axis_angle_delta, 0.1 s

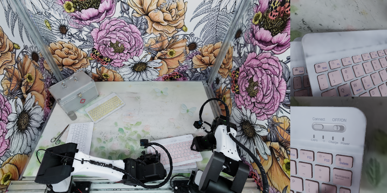R 172 -330 87, 10 33 -94, 19 -93 -31, 40. L 130 -115 96, 68 -40 -61, -13 -89 44, 41. Camera -147 -66 877, 65 0 -76, -1 -100 0

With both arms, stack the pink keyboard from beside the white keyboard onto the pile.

right position: -3.6 1.7 -1.4; rotation: 0.39 0.92 0.00 10.4
left position: 1.4 -1.0 -1.1; rotation: -0.68 -0.49 0.55 6.2; gripper: 4.0
